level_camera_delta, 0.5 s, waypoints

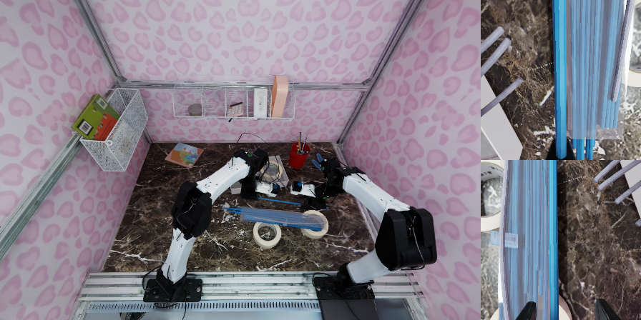R 260 751 398, -49 87 6, 13 0 99, 45. L 52 754 420, 15 99 -5, -14 -3 -99, 1. Camera 871, 0 77 64, 100 0 0

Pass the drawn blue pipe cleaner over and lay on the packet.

R500500500500500500499 L504497503503500500499
